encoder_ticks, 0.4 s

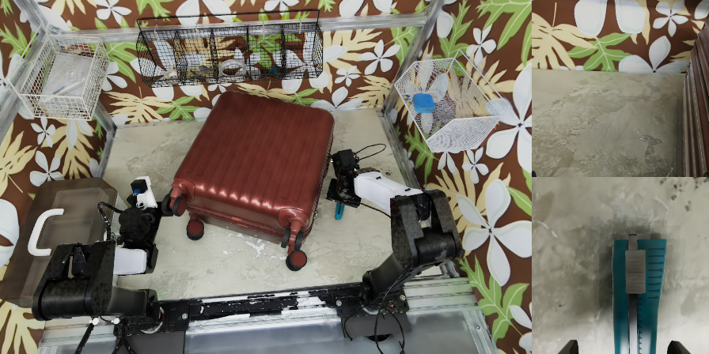R joints 7 92 49 -29 10 29, 324 -285 37, 31 -12 -94, -39 -92 -1, 49. L joints -1 84 9 68 4 -4, 352 288 135, 99 -9 -15, -8 -99 8, 91. Camera -112 -14 888, 53 -3 -85, -7 -100 -2
2129,3094,2611,1714,2160,2380,49,2042,3001,2148,2819,2092,2005,91

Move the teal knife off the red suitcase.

2115,3135,2583,1768,2155,2369,50,2042,3001,2148,2819,2092,2005,91
